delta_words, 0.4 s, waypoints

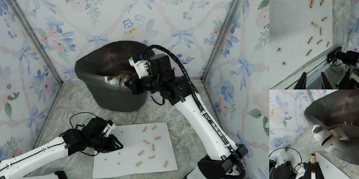R -49 456 436, -77 44 46, 63 40 67, 6. L -108 728 271, 66 74 8, 75 -66 -8, 25. Camera 876, -3 75 66, 100 4 0

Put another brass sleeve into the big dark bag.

R left 23 up 12 away 101 tipaway 16 cw 10 tipright 9 close 6 L left 10 down 49 near 25 tipnear 5 ccw 6 tipleft 21 open 1
